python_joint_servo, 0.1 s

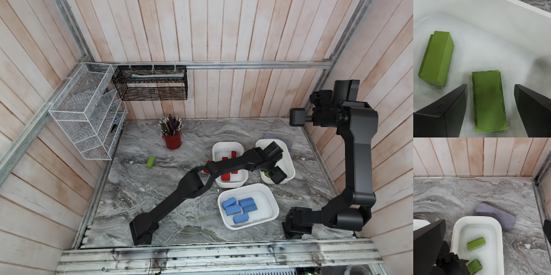R joints -9 73 102 -72 -7 -6, 302 -333 378, 74 0 -67, 0 -100 0, 86. L joints -65 145 126 -29 -2 -3, 278 -280 63, 31 -59 -75, -88 -48 0, 40. Camera -199 56 875, 64 -2 -77, -3 -100 0
right.servo_j([-0.159, 1.275, 1.784, -1.252, -0.117, -0.105])
right.gripper.move(0.086)
left.servo_j([-1.136, 2.537, 2.206, -0.514, -0.040, -0.049])
left.gripper.move(0.040)

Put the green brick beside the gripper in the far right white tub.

left.servo_j([-1.137, 2.482, 2.142, -0.505, -0.041, -0.051])
left.gripper.move(0.041)
